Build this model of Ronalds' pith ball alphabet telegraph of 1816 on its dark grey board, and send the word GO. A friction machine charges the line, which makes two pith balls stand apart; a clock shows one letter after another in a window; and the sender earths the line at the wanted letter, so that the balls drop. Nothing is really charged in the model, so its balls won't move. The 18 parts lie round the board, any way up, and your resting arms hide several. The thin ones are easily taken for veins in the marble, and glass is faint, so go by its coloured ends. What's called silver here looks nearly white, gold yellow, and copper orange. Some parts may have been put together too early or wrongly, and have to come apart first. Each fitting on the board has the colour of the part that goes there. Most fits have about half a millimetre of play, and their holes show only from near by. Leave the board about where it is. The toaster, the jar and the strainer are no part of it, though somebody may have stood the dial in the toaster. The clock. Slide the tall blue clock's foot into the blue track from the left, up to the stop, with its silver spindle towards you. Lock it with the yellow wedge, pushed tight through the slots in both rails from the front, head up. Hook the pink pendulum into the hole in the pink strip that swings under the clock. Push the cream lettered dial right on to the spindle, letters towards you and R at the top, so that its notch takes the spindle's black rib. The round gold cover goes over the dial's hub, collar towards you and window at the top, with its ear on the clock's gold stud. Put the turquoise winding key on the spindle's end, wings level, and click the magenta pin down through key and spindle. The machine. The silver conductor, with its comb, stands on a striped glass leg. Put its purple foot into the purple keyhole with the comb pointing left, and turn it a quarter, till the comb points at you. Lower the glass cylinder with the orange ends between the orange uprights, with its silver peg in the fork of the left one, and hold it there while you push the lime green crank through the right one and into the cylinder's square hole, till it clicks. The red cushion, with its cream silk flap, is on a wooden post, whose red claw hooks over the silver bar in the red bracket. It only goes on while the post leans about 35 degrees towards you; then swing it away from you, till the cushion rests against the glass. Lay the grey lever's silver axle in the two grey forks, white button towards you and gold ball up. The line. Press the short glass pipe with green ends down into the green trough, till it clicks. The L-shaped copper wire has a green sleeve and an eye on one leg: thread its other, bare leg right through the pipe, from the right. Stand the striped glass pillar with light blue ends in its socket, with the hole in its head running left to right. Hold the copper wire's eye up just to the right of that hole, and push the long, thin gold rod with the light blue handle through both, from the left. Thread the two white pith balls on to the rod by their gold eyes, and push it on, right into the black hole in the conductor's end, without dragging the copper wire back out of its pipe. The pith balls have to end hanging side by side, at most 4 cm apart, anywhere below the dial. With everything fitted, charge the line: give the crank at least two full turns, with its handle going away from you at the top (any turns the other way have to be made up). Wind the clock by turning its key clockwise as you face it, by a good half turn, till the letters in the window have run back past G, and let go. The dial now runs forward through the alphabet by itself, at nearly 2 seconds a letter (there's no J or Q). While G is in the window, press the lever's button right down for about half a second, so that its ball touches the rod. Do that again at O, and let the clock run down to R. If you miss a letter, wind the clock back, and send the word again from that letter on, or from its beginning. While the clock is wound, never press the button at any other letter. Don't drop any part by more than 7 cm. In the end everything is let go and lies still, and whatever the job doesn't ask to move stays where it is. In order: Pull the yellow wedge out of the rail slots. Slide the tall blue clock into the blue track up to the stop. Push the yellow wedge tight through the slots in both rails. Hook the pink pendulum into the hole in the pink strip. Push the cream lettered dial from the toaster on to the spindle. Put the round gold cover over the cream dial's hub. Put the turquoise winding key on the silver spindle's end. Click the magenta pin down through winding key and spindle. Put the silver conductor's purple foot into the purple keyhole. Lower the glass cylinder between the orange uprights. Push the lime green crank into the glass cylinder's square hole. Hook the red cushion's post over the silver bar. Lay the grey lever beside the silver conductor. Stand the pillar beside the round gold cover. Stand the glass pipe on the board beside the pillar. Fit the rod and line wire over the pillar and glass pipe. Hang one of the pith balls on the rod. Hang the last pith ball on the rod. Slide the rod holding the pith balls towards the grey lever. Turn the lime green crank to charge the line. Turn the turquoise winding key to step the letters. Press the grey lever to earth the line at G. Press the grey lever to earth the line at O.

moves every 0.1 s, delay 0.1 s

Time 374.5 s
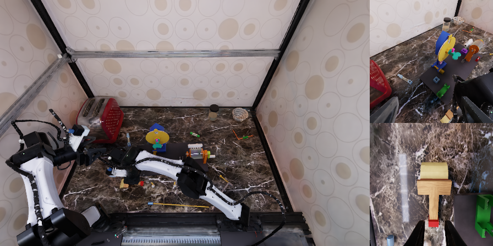C551 R435705323477597500498500600025 L411648340560545566574500433081

R499503499
R500503499
R500504500
R500504500
R500504500
R500504500
R500504499
R500504500
R500504500
R500504500
R500503500
R500503500
R500503500
R504492502501502504500 L500505500493493497495
R508480505503504508500 L499509500486486493495
R527466508504507512500 L500517498478478490491
R536444513507509519500 L501525495473472487494
R548436517508511523500 L501531494470469485492
